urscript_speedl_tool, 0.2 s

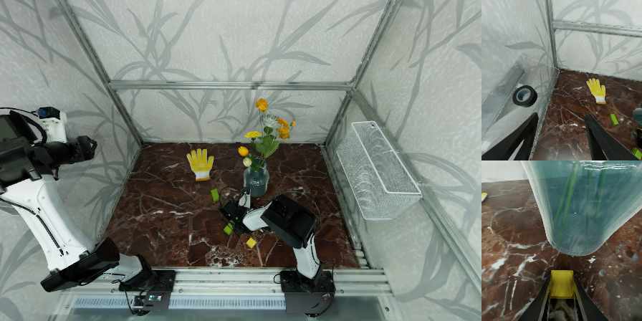R 28 871 451, 19 55 81, 97 -1 -22, 31. L -484 432 412, -15 57 81, 98 -1 18, 67. Camera 886, 0 77 64, 100 0 0

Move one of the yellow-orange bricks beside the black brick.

speedl(in_tool([0.092, 0.007, -0.065, -0.01, 0.00, -0.01]), a=5) # right
rq_move(206) # right
speedl(in_tool([-0.061, 0.115, -0.008, -0.03, -0.08, 0.03]), a=5) # left
rq_move(76) # left
